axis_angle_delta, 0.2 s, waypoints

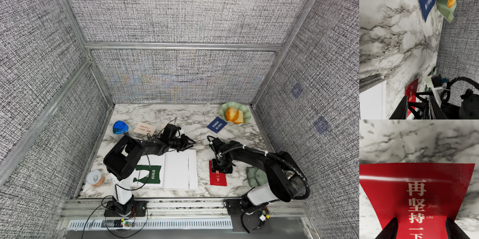R 178 -195 15, -6 0 -100, -8 -100 0, 59. L 318 -45 91, 19 -88 -44, 9 -43 90, 27. Camera -141 52 868, 64 -2 -77, -2 -100 2

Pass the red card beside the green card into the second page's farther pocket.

right position: -0.8 -0.1 -0.7; rotation: -0.17 -0.97 0.16 2.2; gripper: 6.0
left position: 0.0 0.0 0.0; rotation: -0.60 0.40 -0.70 0.1; gripper: 2.7
